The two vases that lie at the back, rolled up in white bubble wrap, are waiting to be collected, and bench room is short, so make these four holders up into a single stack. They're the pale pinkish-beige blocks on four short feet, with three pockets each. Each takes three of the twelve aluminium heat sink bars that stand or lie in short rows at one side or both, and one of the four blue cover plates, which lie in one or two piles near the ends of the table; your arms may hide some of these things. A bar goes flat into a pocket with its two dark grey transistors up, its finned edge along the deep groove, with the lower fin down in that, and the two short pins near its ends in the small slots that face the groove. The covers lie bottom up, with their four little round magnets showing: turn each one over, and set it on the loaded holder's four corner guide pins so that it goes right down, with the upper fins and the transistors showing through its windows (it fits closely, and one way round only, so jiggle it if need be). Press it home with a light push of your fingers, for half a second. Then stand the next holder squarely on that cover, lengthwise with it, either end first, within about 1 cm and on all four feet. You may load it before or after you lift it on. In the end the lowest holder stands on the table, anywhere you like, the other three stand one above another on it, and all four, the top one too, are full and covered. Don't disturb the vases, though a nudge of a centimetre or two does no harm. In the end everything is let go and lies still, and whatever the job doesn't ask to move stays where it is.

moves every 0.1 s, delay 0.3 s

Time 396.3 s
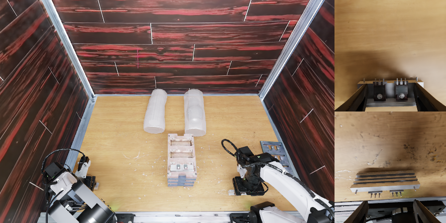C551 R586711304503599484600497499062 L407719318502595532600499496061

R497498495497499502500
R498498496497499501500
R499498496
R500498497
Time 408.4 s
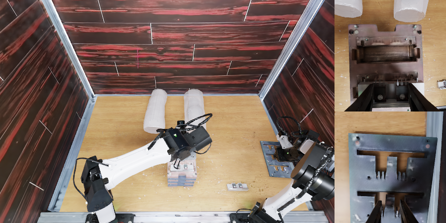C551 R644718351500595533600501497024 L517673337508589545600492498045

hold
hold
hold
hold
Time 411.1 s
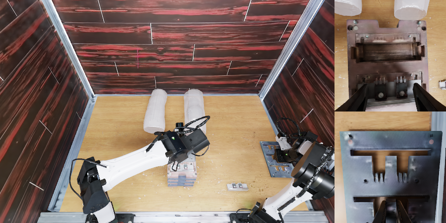C551 R644721351500594533600501497012 L516675337510589545600491497061

L500480501499499501500
L498481500
L494477501500504502500
L493467502501509503500
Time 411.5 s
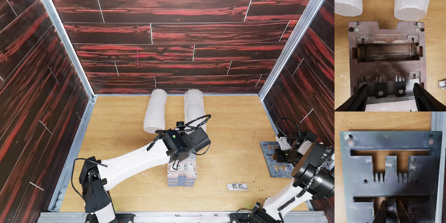C551 R644721351500594533600501497012 L517673337509589545600491497061

L471472512503515503500
L446484522504518504500
L422498526504519506500
L419496526506521504500
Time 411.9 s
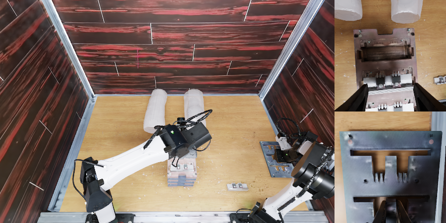C551 R644721351500594533600501497012 L516666337511589545599491493061

L424496526507521502500
L427499527507521502500
L435501525506514502500
L443501522505508501500
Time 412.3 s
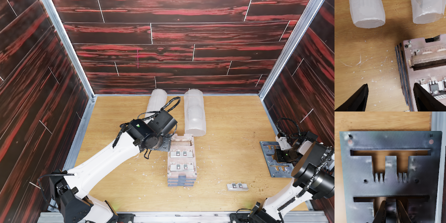C551 R644721351500594533600501497012 L489668345510590543598497483061

L471497515505507500500
L492493509505508499500
L506490505505508499500
L507490503505505498500
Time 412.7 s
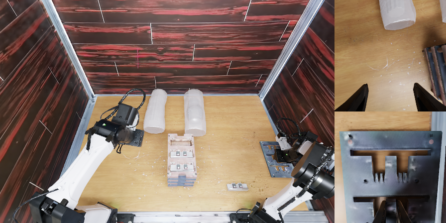C551 R644721351500594533600501497012 L463671352509589544598500480061

L505491503504503498500
L504491503504502498500
L504492503503502499500
L503493502
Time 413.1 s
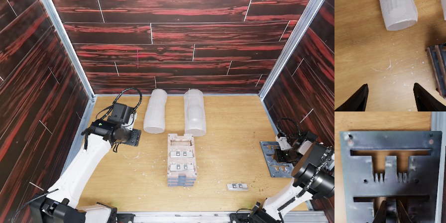C551 R644721351500594533600501498012 L462671354511589544597500475061

L502494502
L501495502
L500495502
L500496501
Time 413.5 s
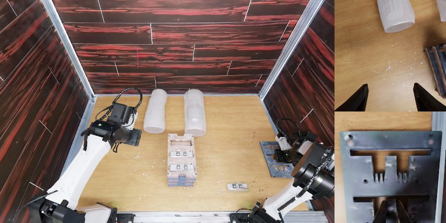C551 R644721351500594533600501498012 L463670354512588546596500473061

L500498501
hold
hold
hold
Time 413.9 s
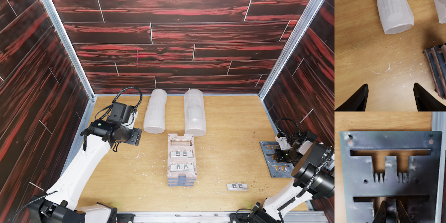C551 R644721351500594533600501498012 L463669354513587547596500473061

R492491496498501502490
R485482493496502503490
R481468496499499502490 L499497497
R477455501502497500490 L499494495498500500500
R468444505512488495490 L502488494497501498500
R462436509521481491490 L505485493496502496500
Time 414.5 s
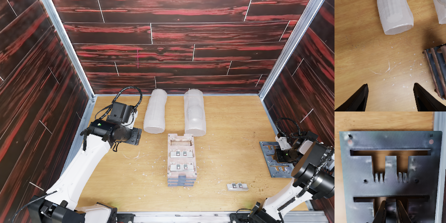C551 R643720350497595531600503499012 L463669354513587547596500473061

R451437504527473489490 L510484492494504492461
R442444498528468489490 L514487492491505488461
R438450495528466489490 L517488492489506485478
R438451496529466489490 L518489492489507482500
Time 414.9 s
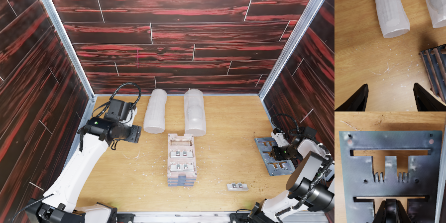C551 R632707350495592538599501512012 L464662354516586549596498472053

R439449498531466489490 L519489492489507481500
R440447499533466489490 L521488491489508480500
R441446499534467489490 L522488492489508479500
R440446499535467490490 L522487493489508478500
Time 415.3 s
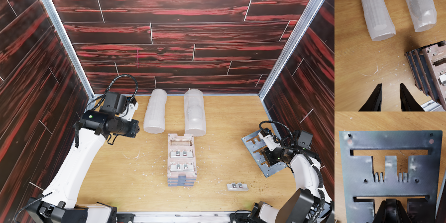C551 R612692347486581557589485543012 L469655354531584544593482468023

R441444500537468490490 L522487492489508478500
R442442501538468490490 L522486493489509478500
R442438502541469491490 L522485493489509477500
R442434502543469492490 L522484494490508477500
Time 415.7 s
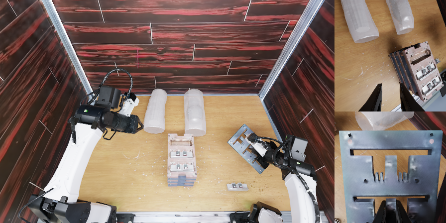C551 R593679344470565570567462564012 L474649353550579536585463464023

R441432500545470494490 L521484494490508477500
R440428498548471495490 L521482494490508477500
R440427496549471497490 L521480496490508476500
R440426493550471499490 L521480496489507476500
